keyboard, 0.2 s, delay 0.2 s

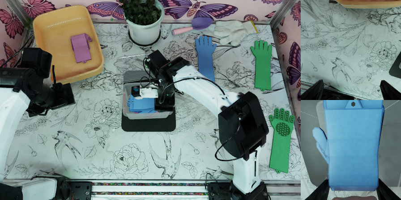R 44 806 324, -14 99 0, 0 0 100, 74. L -299 690 265, -5 99 15, 94 0 34, 91. Camera 864, 1 93 38, 100 -1 0

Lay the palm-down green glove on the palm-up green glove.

R> d6 r26 s1 e1 x1
